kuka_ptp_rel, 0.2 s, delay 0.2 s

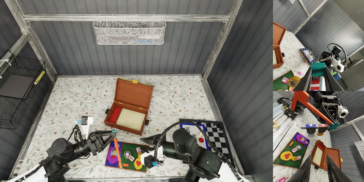R joints 50 30 33 -25 -17 -60, 121 -78 238, 33 87 -36, 67 6 74, 40. L joints -50 38 15 31 17 -52, 151 48 276, 38 -91 14, -64 -15 75, 31. Camera -122 -49 882, 63 -1 -77, -2 -100 0

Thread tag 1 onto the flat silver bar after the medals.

R: PTP_REL {A1 4.12, A2 0.82, A3 0.80, A4 -3.94, A5 6.87, A6 8.76}
R: GRIP(39.1)
L: PTP_REL {A1 1.36, A2 0.20, A3 1.77, A4 -6.51, A5 -0.31, A6 -4.84}
L: GRIP(0.0)
